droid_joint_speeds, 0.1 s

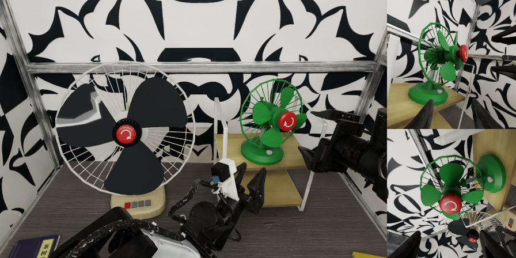R joints 0 73 66 -5 -18 104, 425 -257 371, 93 30 -19, -26 22 -94, 78. L joints -47 134 81 81 -11 -12, 425 -140 262, 71 -56 42, -68 -69 25, 50. Camera -52 6 671, 85 0 -52, 0 -100 0

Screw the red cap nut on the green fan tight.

done
